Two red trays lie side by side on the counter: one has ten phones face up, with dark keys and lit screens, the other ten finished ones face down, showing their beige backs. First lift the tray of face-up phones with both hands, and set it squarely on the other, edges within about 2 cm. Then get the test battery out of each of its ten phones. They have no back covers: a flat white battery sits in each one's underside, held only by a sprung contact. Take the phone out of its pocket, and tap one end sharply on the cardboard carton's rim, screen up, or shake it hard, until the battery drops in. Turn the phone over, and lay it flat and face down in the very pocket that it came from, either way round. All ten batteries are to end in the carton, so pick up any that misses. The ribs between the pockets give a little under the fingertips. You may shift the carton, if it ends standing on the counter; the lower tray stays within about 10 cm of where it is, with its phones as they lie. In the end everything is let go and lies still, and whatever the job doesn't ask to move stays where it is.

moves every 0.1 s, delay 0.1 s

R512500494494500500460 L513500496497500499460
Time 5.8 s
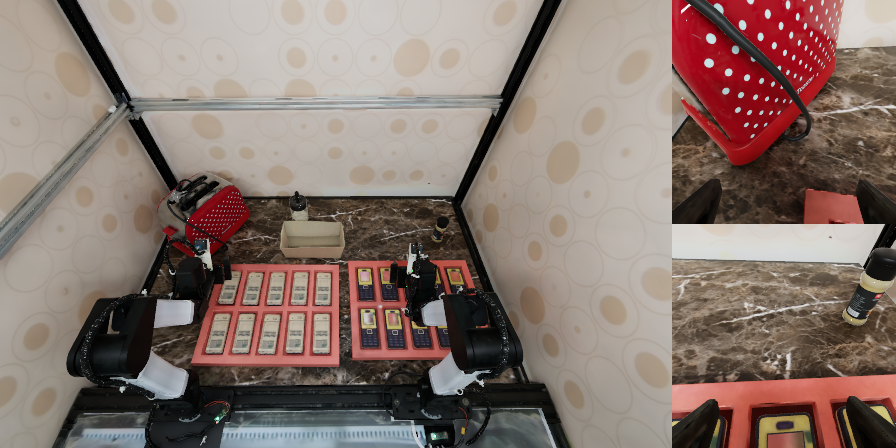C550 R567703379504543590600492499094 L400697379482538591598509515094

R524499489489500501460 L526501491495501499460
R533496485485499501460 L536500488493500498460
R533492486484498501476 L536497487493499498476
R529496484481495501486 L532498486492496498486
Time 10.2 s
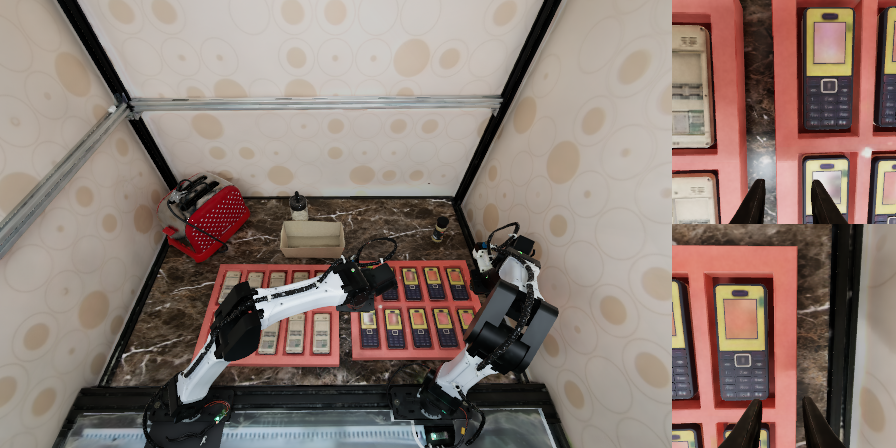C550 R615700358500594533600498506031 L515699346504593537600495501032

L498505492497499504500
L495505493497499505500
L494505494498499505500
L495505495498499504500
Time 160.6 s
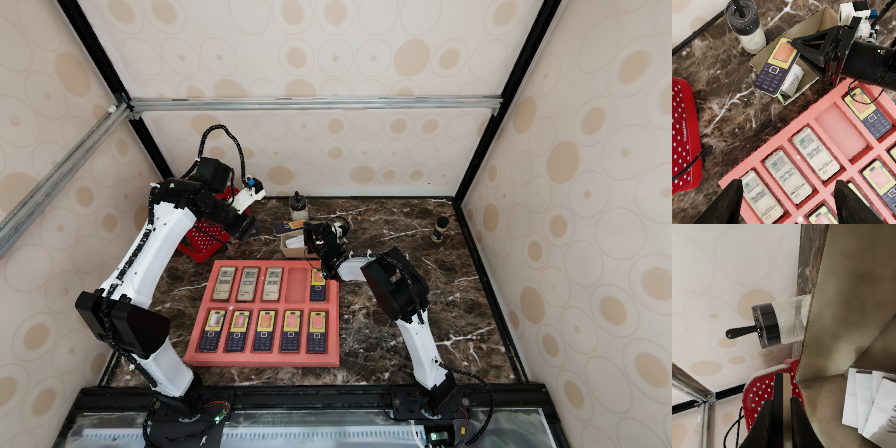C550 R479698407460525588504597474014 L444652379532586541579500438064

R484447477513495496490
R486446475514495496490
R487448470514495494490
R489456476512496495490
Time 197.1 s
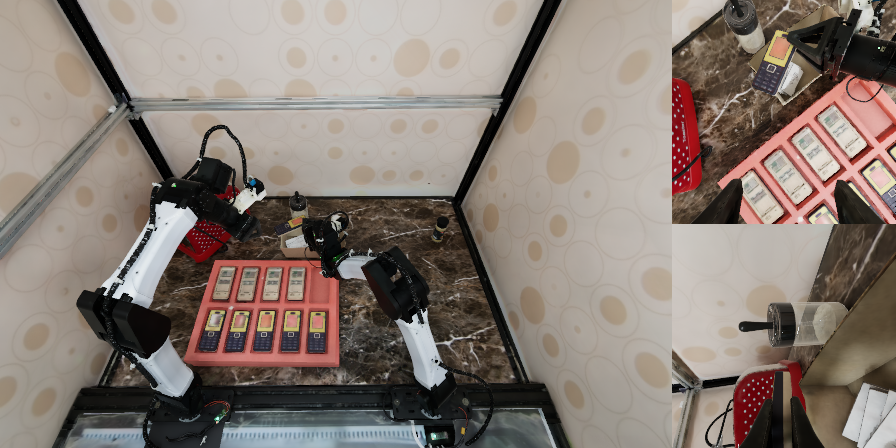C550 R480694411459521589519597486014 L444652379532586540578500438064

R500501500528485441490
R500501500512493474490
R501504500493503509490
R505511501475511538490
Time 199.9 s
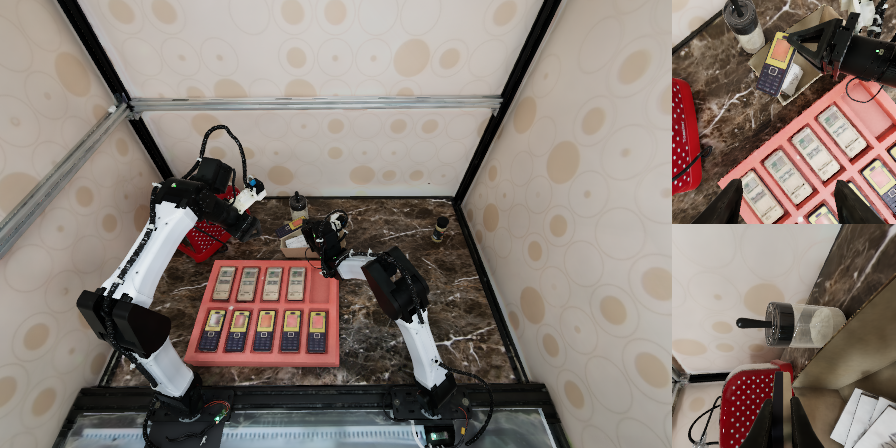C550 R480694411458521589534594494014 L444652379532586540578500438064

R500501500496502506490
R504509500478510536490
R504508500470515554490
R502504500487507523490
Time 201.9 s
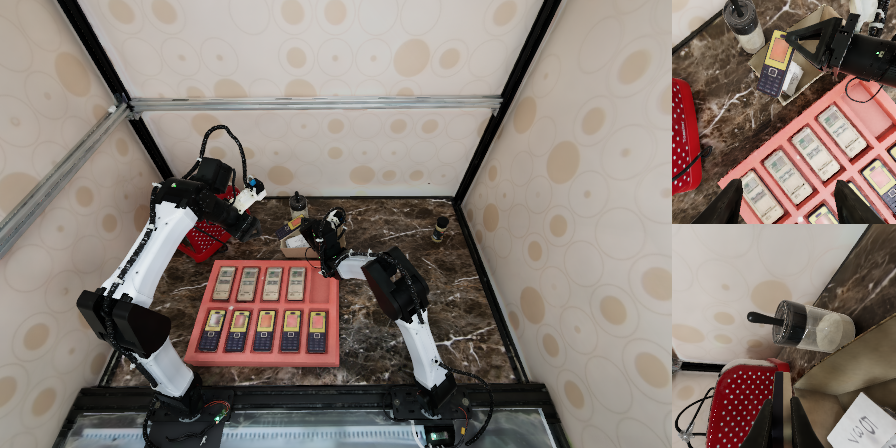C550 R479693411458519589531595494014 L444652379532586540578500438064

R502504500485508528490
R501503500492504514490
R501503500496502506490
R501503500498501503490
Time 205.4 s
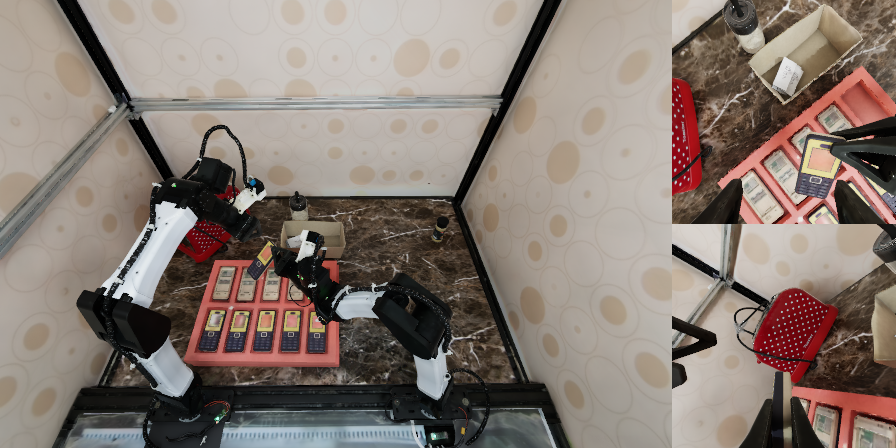C550 R462675371433502574546580538014 L444652379532586540578500438064

R479475457524484488490
R484477468536488476490
R490479480548491465490
R495481489558495457490
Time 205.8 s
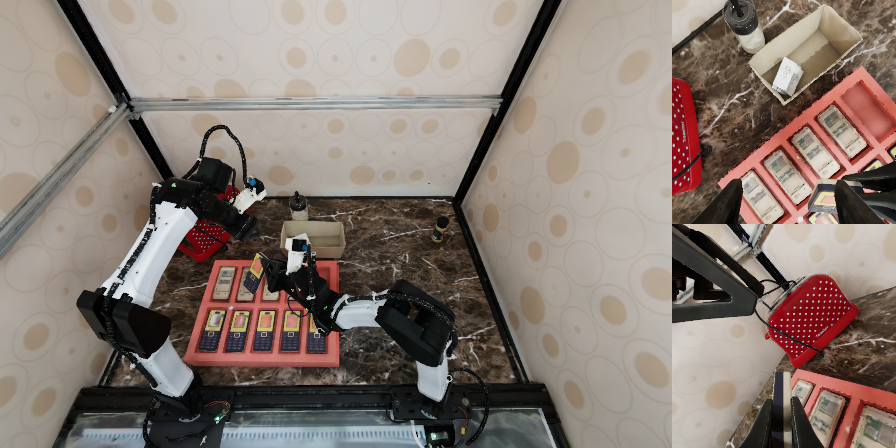C550 R458672362424500565554557562014 L444652379532586540578500438064

R497482492564496453490
R497483493566496450490
R497483493567496449490
R497483493568496449490 L508501493
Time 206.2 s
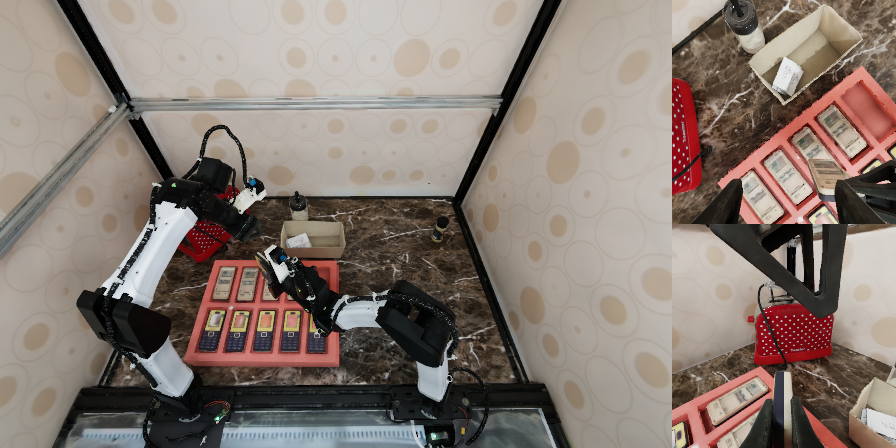C550 R457668361422501562562486578014 L444652379532586540578500438064

R497484493568496448490 L516502487
R497484493564496452490 L520503483
R497483493558497457490 L520500481
R497483493550497464490 L514495484502497498500
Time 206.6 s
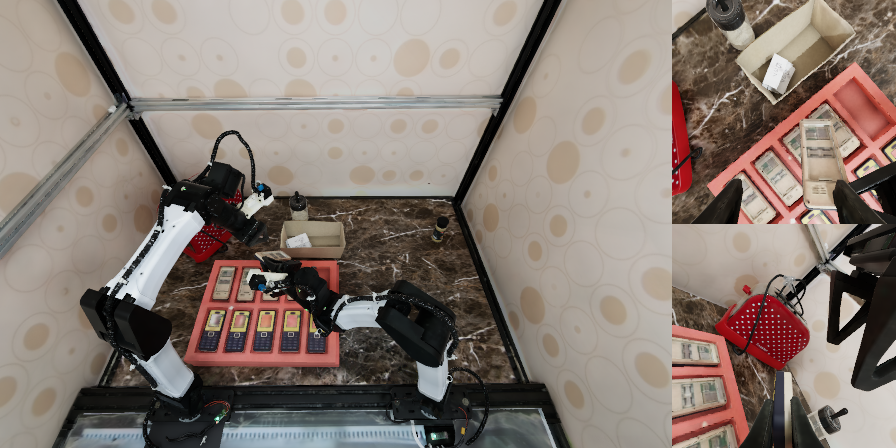C550 R455666359421504561533419549014 L449655376531587538577500437064

R497483494535497476490 L507492490503497498500
R497484494529497481490 L505493492502497499500
R497484493526497484490 L505495492502498499500
R497483494524497485490 L507497490
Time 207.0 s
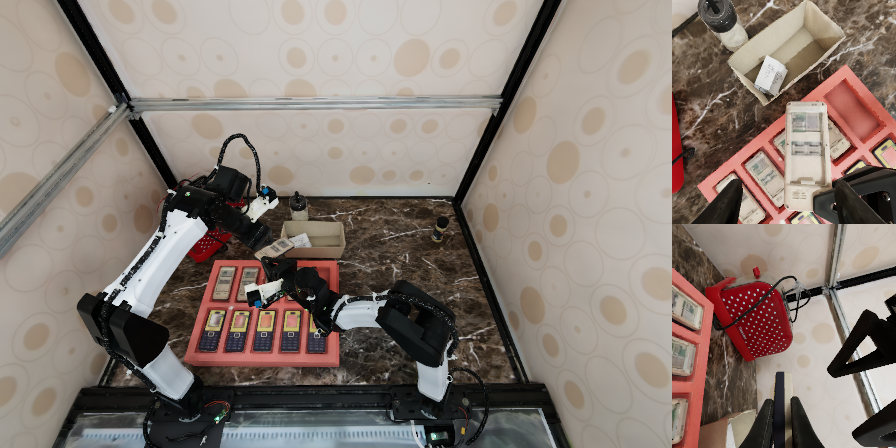C550 R454666358421507561505402517014 L453654374532587539578500437064

R497484494523497487490 L507497489
R497484493522497487490 L506495490
R497483494522497487490 L506495491
R497483494518497491490 L504495492
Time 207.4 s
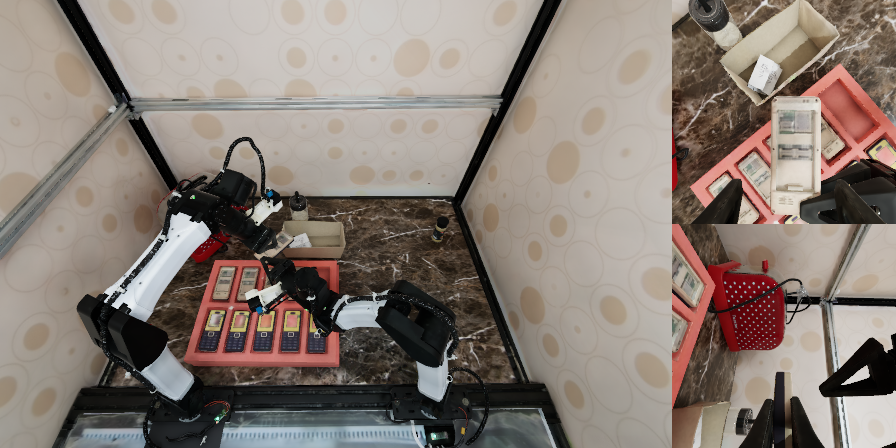C550 R453667357422508562488401497014 L455655372532587539578500437064

R497484493513497495490 L502495493
R497484494508497499490 L500495495
R497484494505497502490 L499495495
R497484494503497503490 L499495495
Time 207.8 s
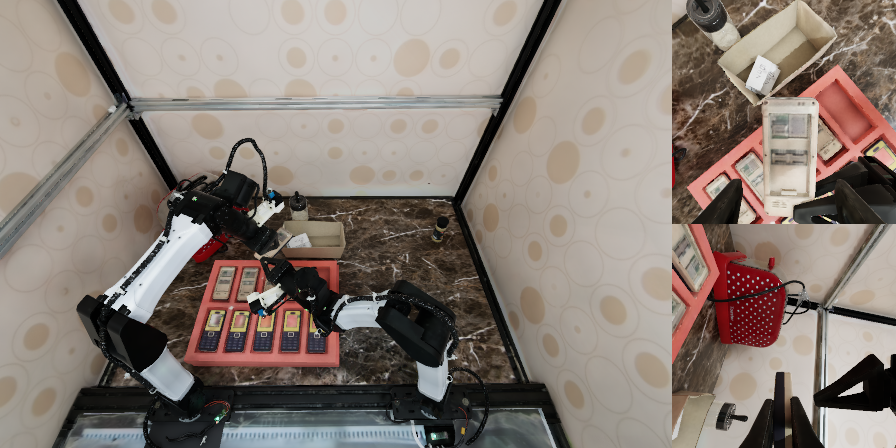C550 R453667357422508562479403486014 L456655371532587539578500438064

R497484493503497504490 L499495495
R498484494502497504490 L500495496
R498487495502497503490 L500496498
R498492496
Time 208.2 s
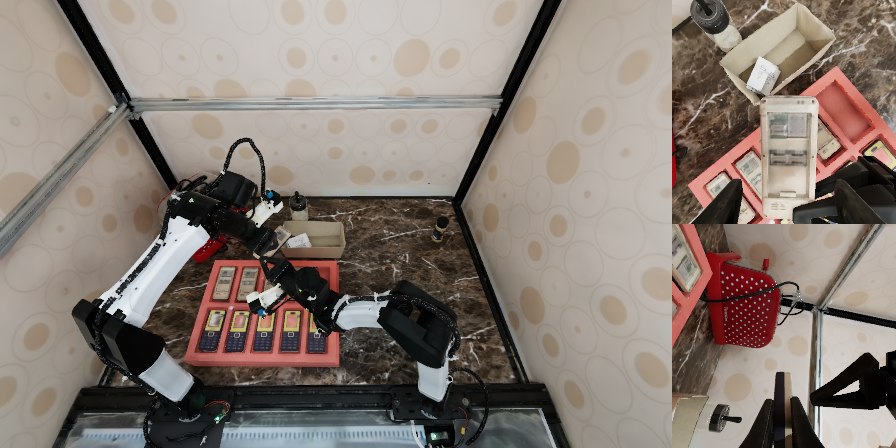C550 R453664356421505561481403484014 L456654370532586541579500438064

R498498498
R499502499
R499502500
R500502501
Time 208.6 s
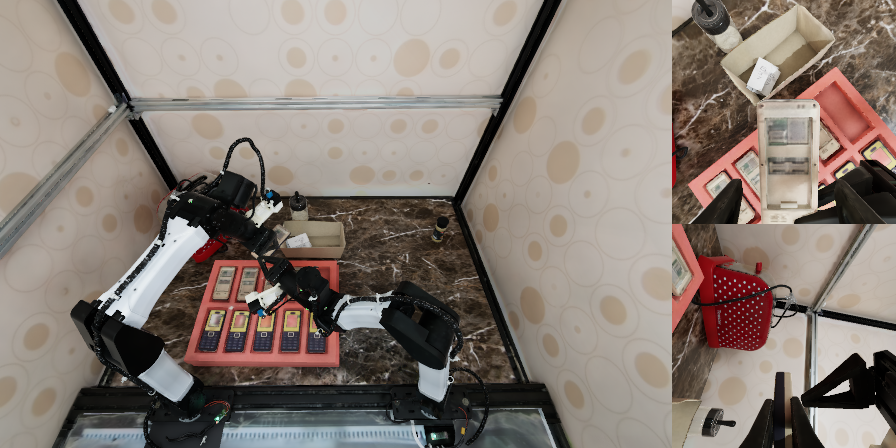C550 R453662355420503560483403483014 L456653370532586541579500438064

R500502501
R500502501
R500502501
R500502501
R500502501
R500502501
R500502501
L502513501499499501500
L503524503498498502500
L503522503498498502500
L503509504
L502500505
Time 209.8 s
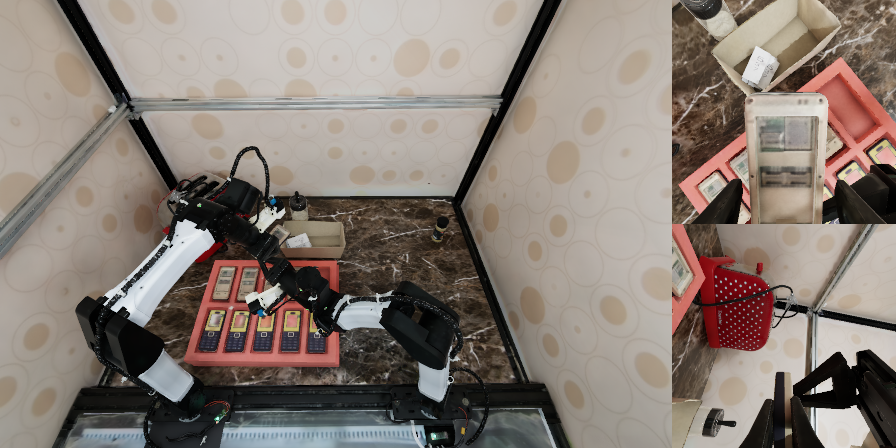C550 R453663355420504560482403483014 L456659370530587539579500439064

L502501503
L501501502
L501501501
L501502501500500500473
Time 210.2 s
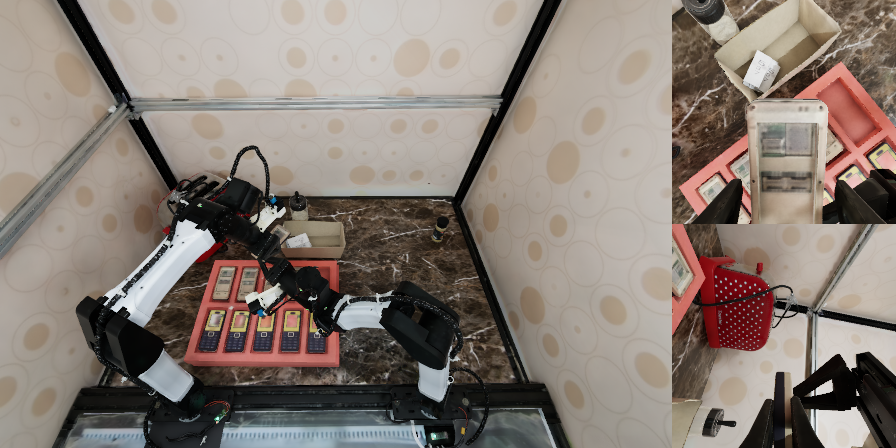C550 R453663355420504560482403483014 L457659371530587540580500439064

L501502501499500500473
L500502500499500500486
L500502500499500500490
L500502500499500500490
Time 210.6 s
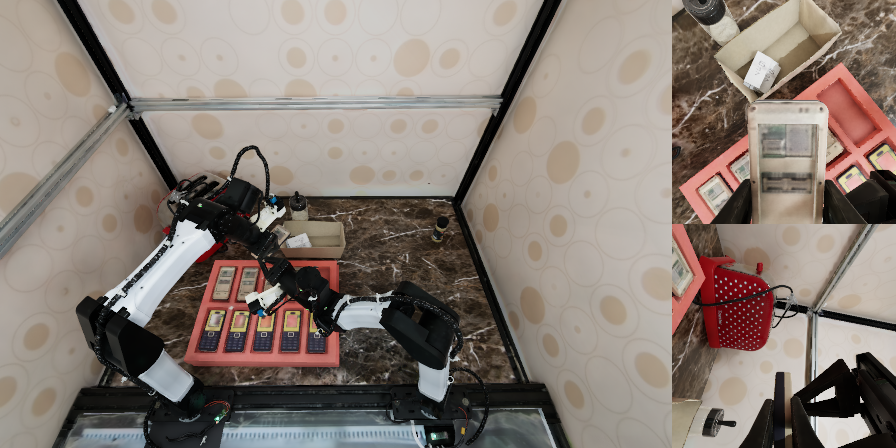C550 R453663355420504560482403483014 L457659371530587540580500440048

L500502500499500500490
R500500500500501500515
R500500500500501500515
R500500500500500500513
L499498500
L499496499
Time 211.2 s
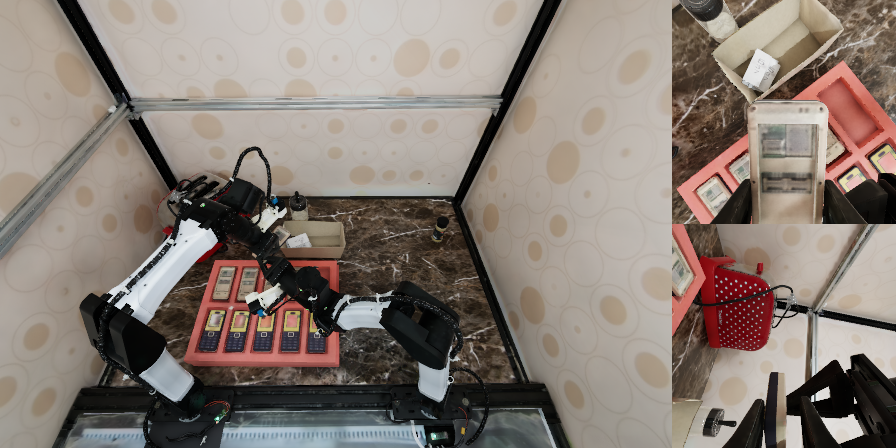C550 R453663355420504560482403483028 L457661371530587539580500440048

L499496499
R510500492500500500528 L499496499
R520501483500500500528 L499496499
R531498480500500501515 L499497497
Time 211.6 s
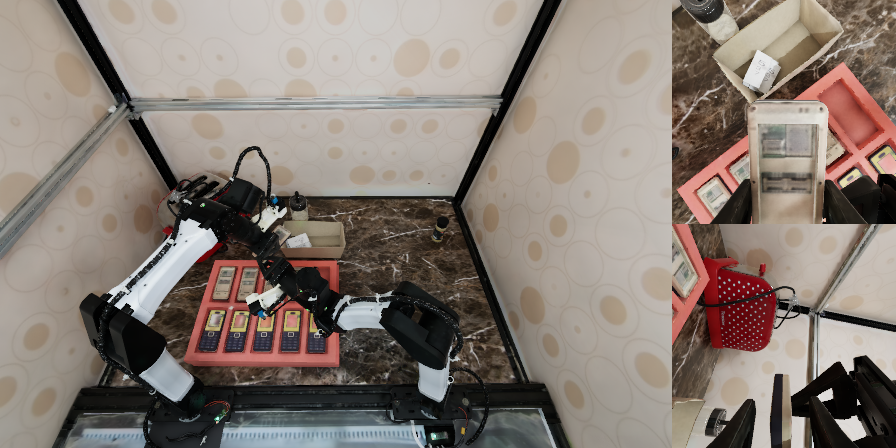C550 R453665354420506559481403484048 L457660371530587539580500440048

R537491480501500503500 L499497498
R537489491497502509500 L500496499
R536495502492503513500 L500496499
R537501511488504515500 L501496499
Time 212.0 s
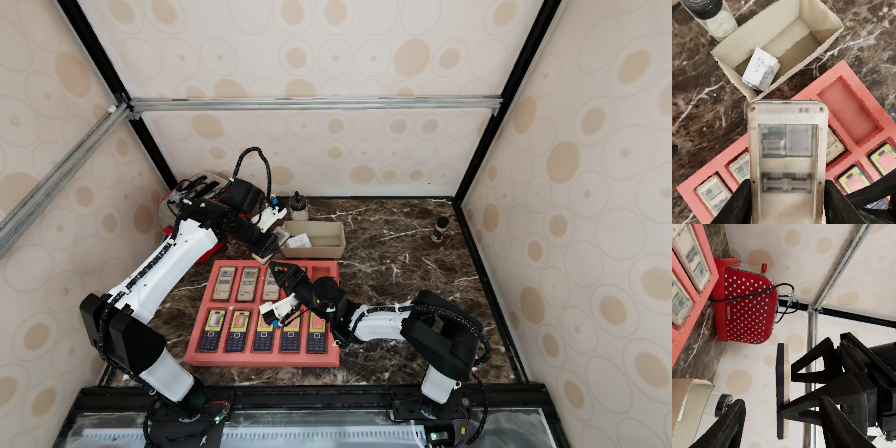C550 R464663349420504560484403485055 L457661371529588538580500440048

R539504514486504516500 L500496500
R540501513486503517500 L500496500
R539498511486502519500 L500496500
R538497511486501519500 L501497500
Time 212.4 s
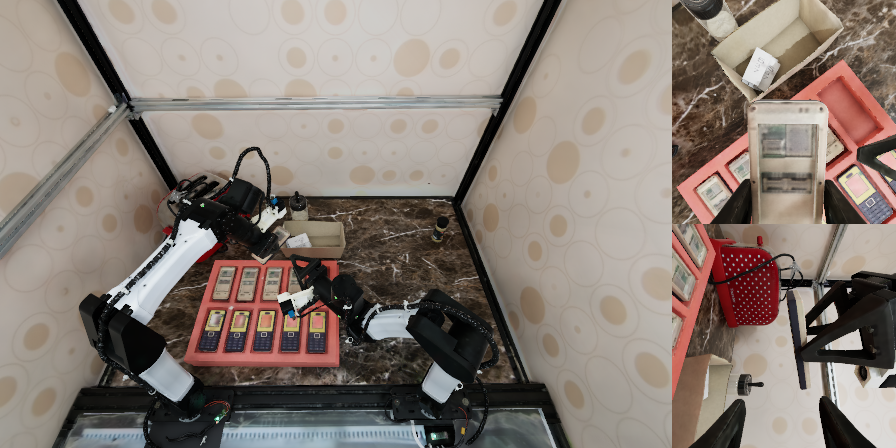C550 R476666356425502566496400498055 L457660371529587539580500440048

R537498510486501519500 L501498500
R536500510486501519500
R536501509486501519500
R530505514485501519500
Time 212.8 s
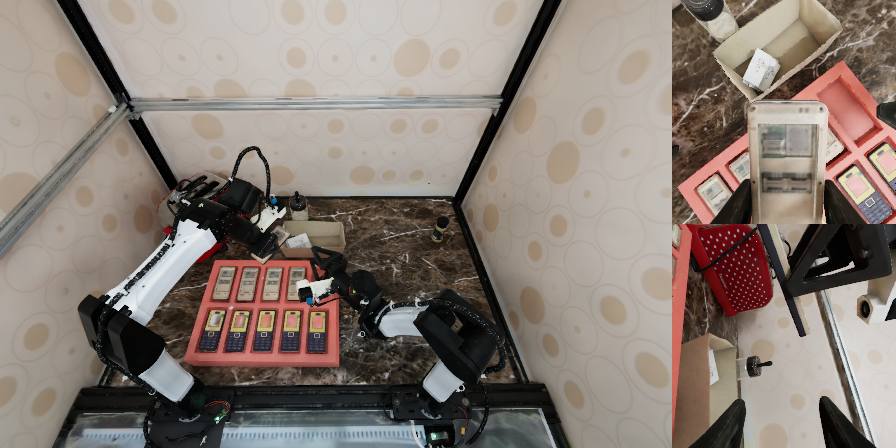C550 R489666362429498570512401510055 L457660371530587539580500440048

R524507518484501520500
R514511524484501521500
R506520529482501520500
R502520533482501521500
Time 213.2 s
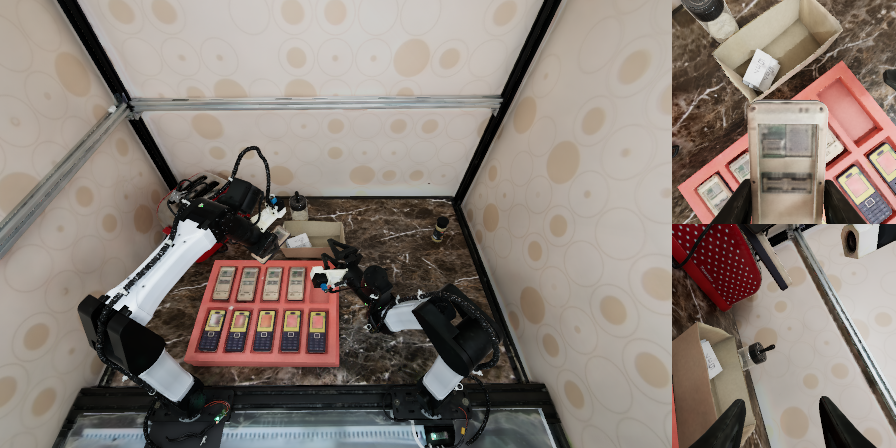C550 R498668370433496574531407523055 L457660371530587539580500440048

R502515534483502522500
R504513534484503522500
R504514534483503522500
R504517535482503521500 L509510499499494500490
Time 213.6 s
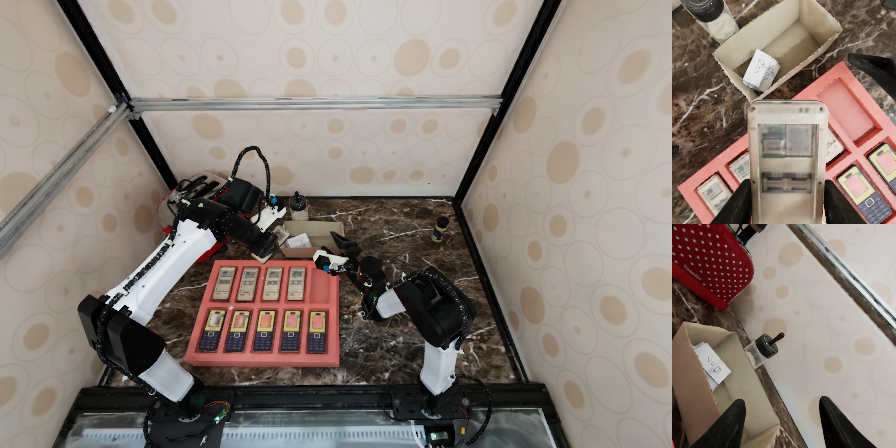C550 R499674383437495577548419535055 L457660371530587539580500440048

R505519535482504521500 L517520498497488501490
R505522535481504521500 L524530497496482501490
R505526535480504520500 L525538498495478502490
R505522524471502534500 L522543501494475503490
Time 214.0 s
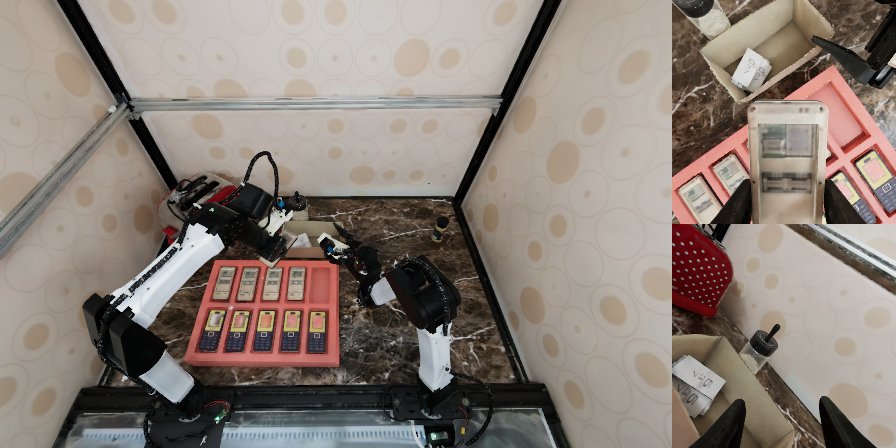C550 R500677394441494580564436543055 L463662368529587539583497445048

R504518512463500549500 L521547504494473503490
R503515503456498561500 L521549505493473503490
R502513502454498567500 L521548503493472504490
R502513502452498570500 L521547503494472504490
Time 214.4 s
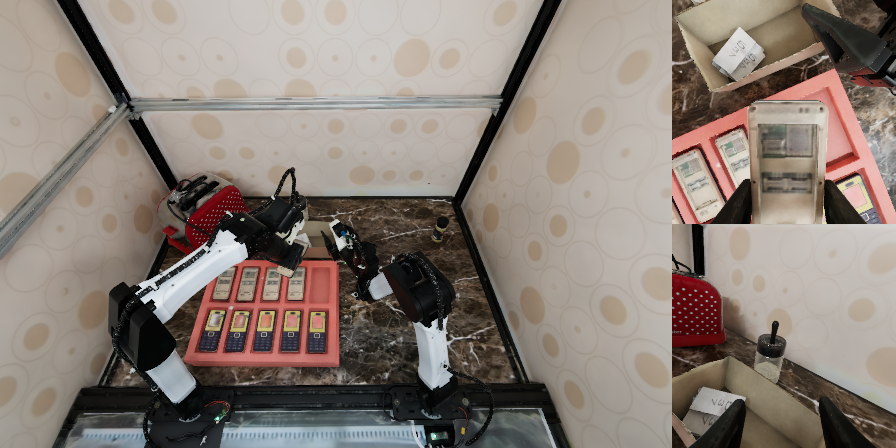C550 R502681399443493582582485555055 L472672367520590538593495463048

R502513502451498571500 L521545502495472504490
R502513502451498572500 L519537503496472503490
R502513502450498573500 L516532504497471503490
R502512502453498569500 L515531504498477503490
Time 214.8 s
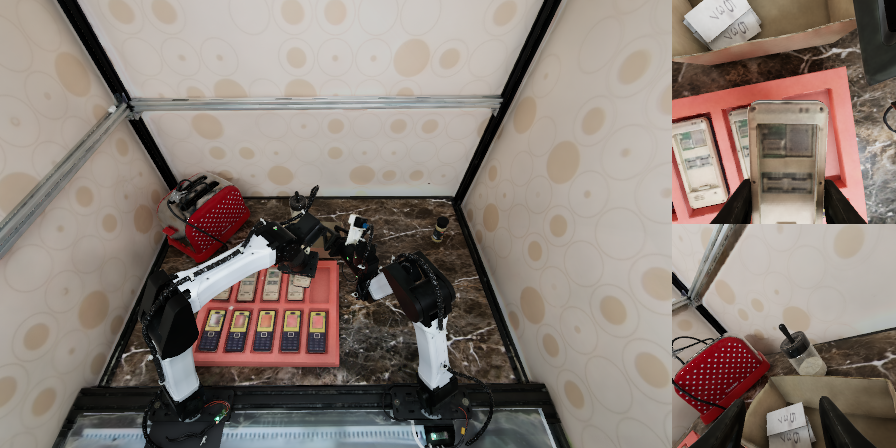C550 R502684400446491584563561547055 L480684365511593535599494485048

R502512502458498561500 L512532501498484505490
R502512502463499552500 L508532499499490506490
R502512502473499535500 L504526500500493505490
R502512502482500521500 L503523501501495505490
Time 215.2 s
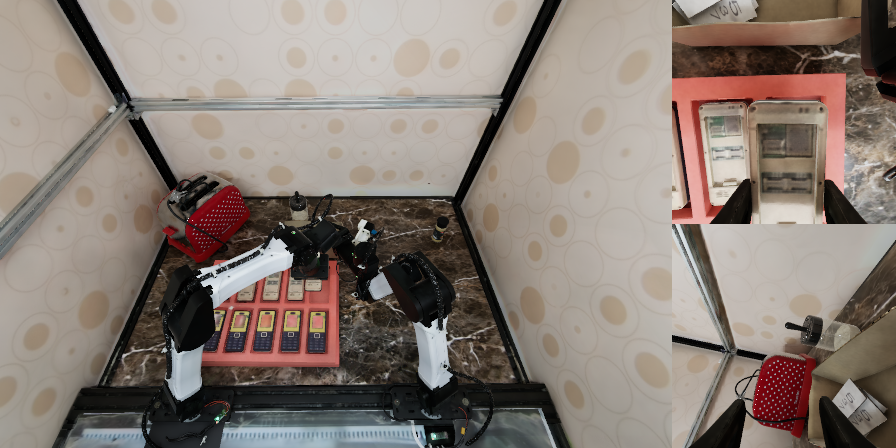C550 R500687399449493586515597517055 L485690365507594534600494498048

R502512502489500510500 L503523502501496505490
R502511502493501504500 L502525501500497506490
R502511502495501501500 L502527500499497506490
R502511502496501500500 L501525500500497506490
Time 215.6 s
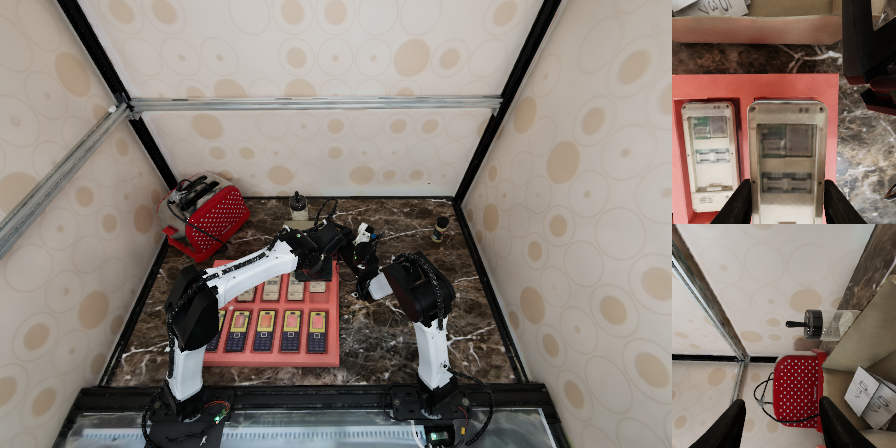C550 R500687398449494586501600508055 L488692364507594535600493499048

R502511502496501499500 L501523501500497506490
R502509501 L501523501500498506490
R502505501 L500523501500498506490
R502502501 L498520501500498506490
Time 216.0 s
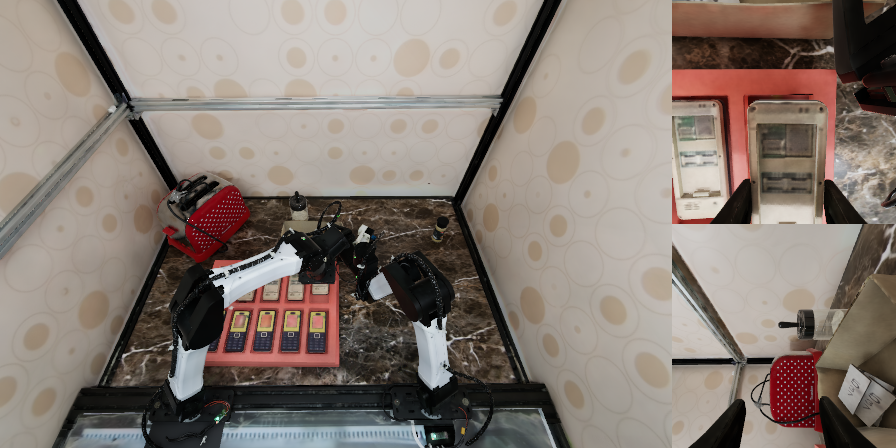C550 R500690399449497586501600504055 L489694364507594534600493500048

L497517502501498506490
L496516501500498506490
L496516501500498506490
L495516501500498506490
L495516501500498506490
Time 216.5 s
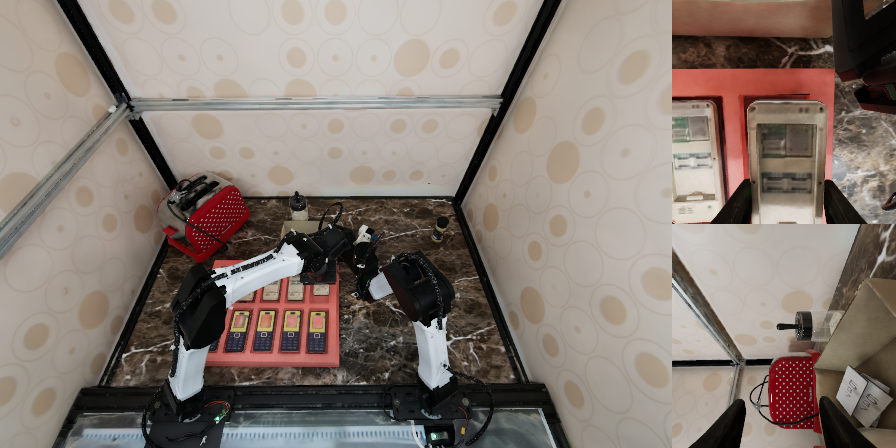C550 R501690399450497587502600504055 L490695364507594534600493500048

L496514501500498505490
L496509501500498504490
L497504500
L498501500
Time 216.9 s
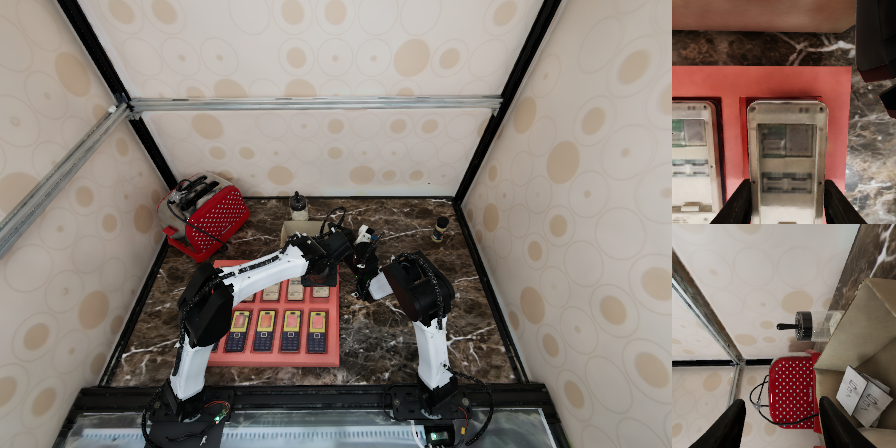C550 R501690399450497587502600504055 L489699364502594534600498501048

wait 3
L499500498
L498500496
L498500497
L498500497
L497507497498501502490
L496513496497501503490
L496513496497501503490
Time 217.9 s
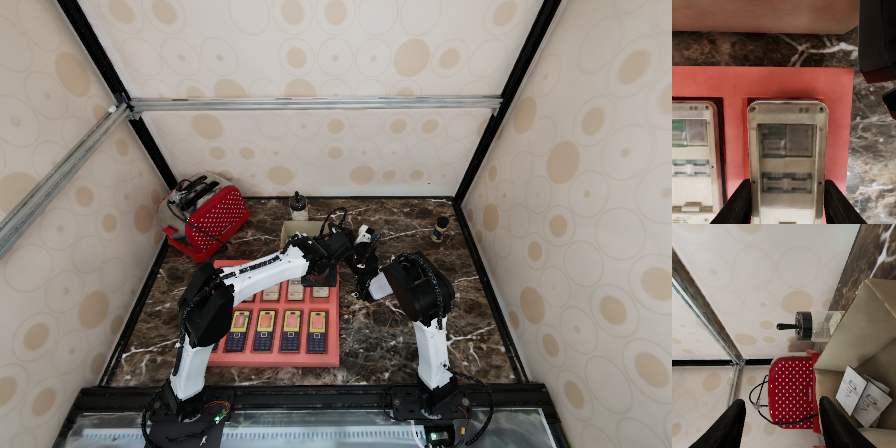C550 R501690399450497587502600504055 L489699364501594535600498502048

L496512496497501503490
L496508497498501502514
L496505497
L497505497
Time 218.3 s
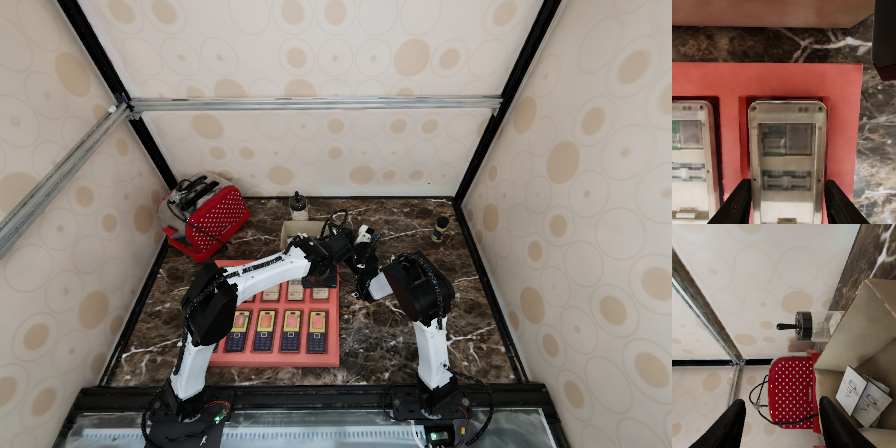C550 R501690399450497587502600504055 L489701364500594534600499502056

L497505497499501501491
L497505497499501501491
L497504497499501501494
hold
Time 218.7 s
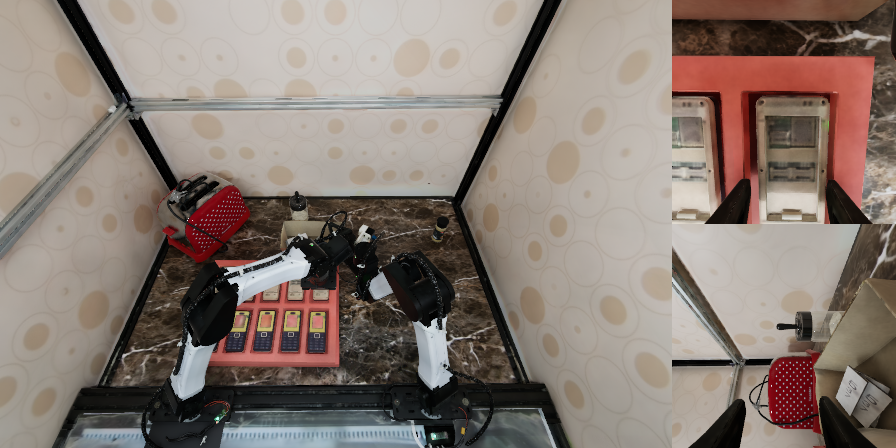C550 R501690399450497587502600504055 L488702364499594533600501502052

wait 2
L500487500
L500475500
L500475488
L501479476
L500485465500499499510
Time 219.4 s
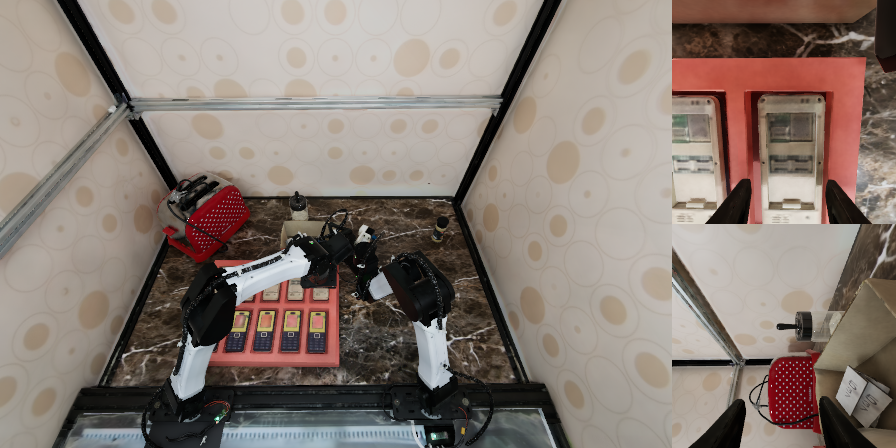C550 R501690399450497587502600504055 L489700363498595532600501501052

L499486460501498498510
L499485463502497497506
L498486466503496496500
L500486468503495496500
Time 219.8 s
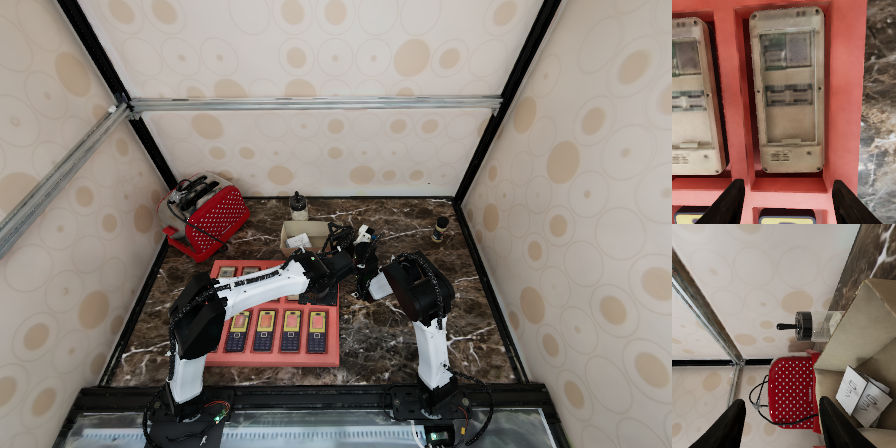C550 R501690399450497587502600504055 L488700349498595530600503497061

L501486468504495496500
L502487481504495496500
L501489482503495496500
L501490485503495496500
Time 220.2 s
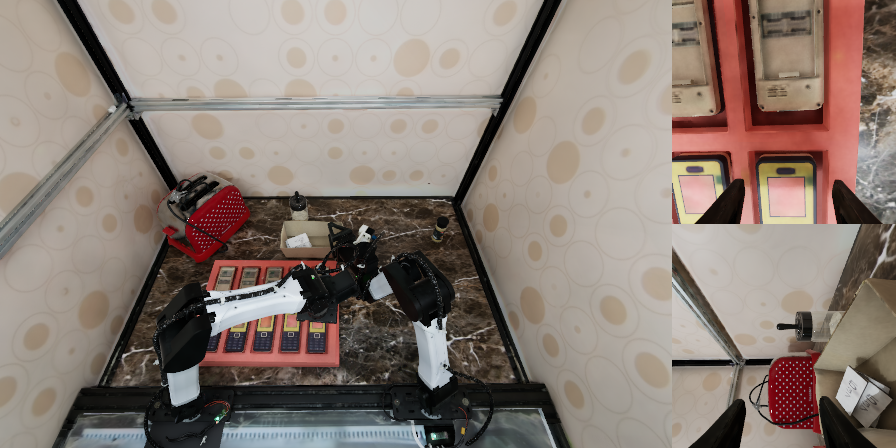C550 R501690399450497587502600504055 L489699338498595531600503497061

L500490483503495496500
L502489488503496496500
L502490491503496496500
L501492494503496496500
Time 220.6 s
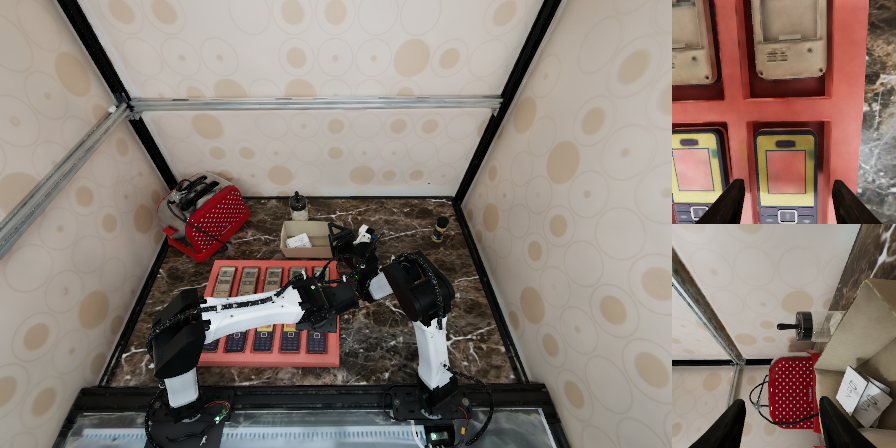C550 R501690399450497587502600504055 L488699332498595531600503498061

L500493493503496496500
L501493493502496496500
L502491494503496496500
L503491494503497496500
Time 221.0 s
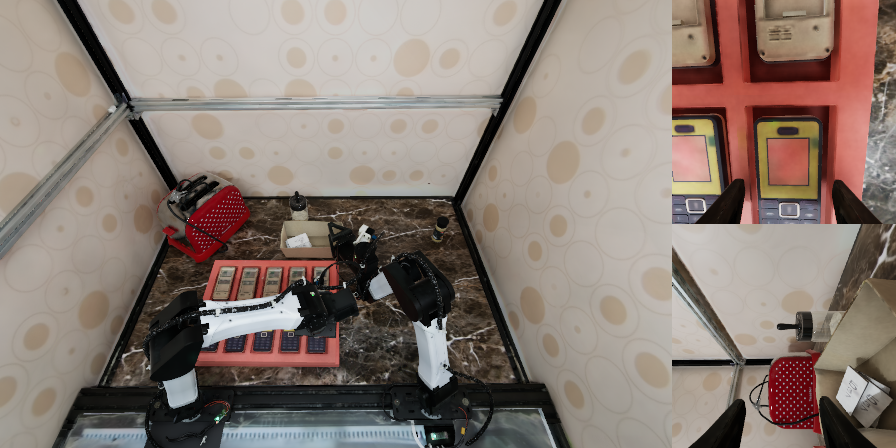C550 R501690399450497587502600504055 L488701329498595531600503499061

L502492494502497496500
L502491496502497496500
L502490499502497496500
L502490501502497496500
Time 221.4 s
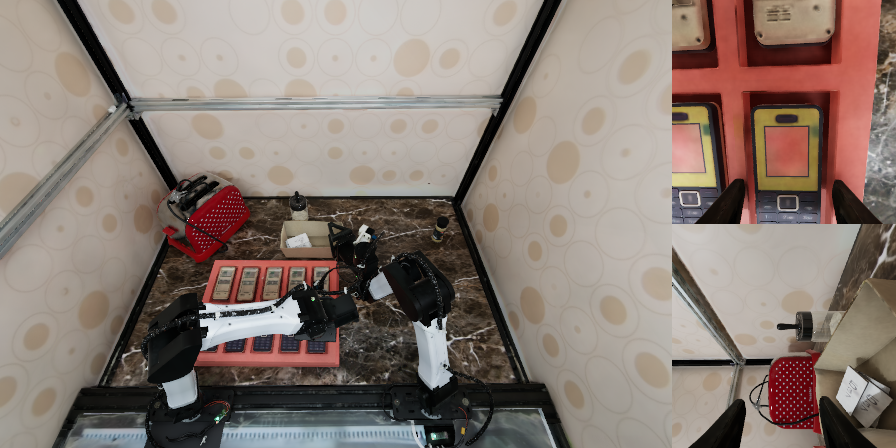C550 R501690399450497587502600504055 L488702327498595531600503499061

L502489501502497497500
L501489501502497497500
L501489501502497497500
L502490502502498497500
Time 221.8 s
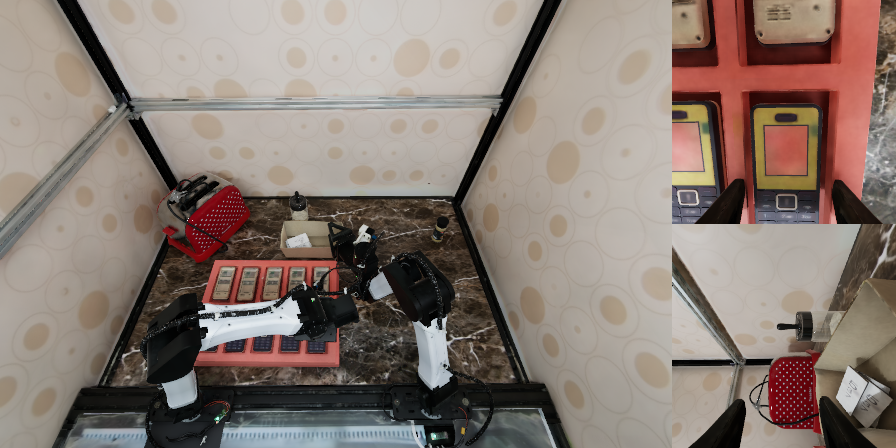C550 R501690399450497587502600504055 L488701327499595532600501500061

L502493502502499498500
L502496501
L502498501
L502499501
